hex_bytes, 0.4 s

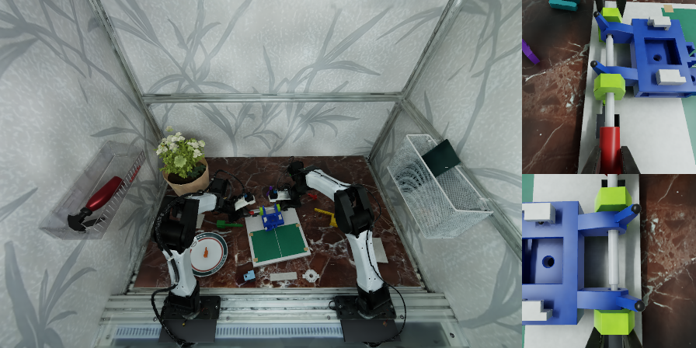R 92 861 525, -49 87 -11, -20 1 98, 16. L -66 858 490, 72 68 14, 22 -3 -98, 16. Camera 902, 0 77 64, 100 1 0

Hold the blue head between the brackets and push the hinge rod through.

8147F88097F78157E6D7C86E7FD8608037DC7F0FFF
